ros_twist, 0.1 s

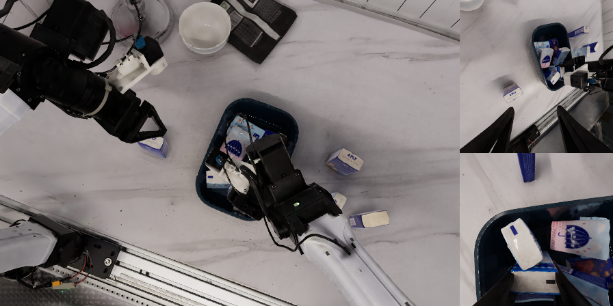R 239 15 57, 9 49 -87, 98 -19 0, 42. L 267 192 195, 10 -49 -87, -35 -83 43, 65. Camera 145 0 751, 20 7 -98, 34 -94 0

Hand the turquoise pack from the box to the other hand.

right_twist: {linear: {x: -0.009, y: 0.000, z: 0.034}, angular: {x: 0.00, y: 0.00, z: 0.00}}
right_gripper: {position: 0.037}
left_twist: {linear: {x: 0.000, y: 0.000, z: 0.000}, angular: {x: 0.00, y: 0.00, z: 0.00}}
left_gripper: {position: 0.066}
